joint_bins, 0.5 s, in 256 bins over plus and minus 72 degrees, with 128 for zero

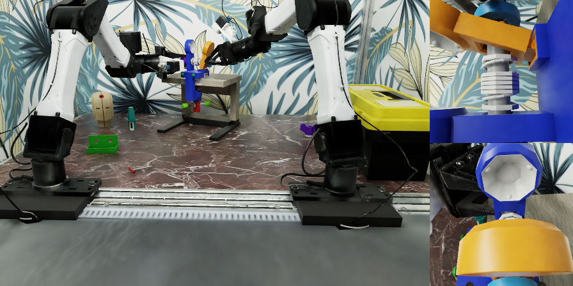R joints 19 112 91 -10 -45 -20, 472 -18 244, 35 87 -35, 92 -39 -6, 43. L joints -10 119 76 46 49 90, 520 78 240, 50 -87 2, 3 -1 -100, 26. Camera -658 -73 354, 95 4 -32, 4 -100 0

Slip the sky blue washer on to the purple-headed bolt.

123 122 121 124 123 125 112 128 128 128 128 128 128 41
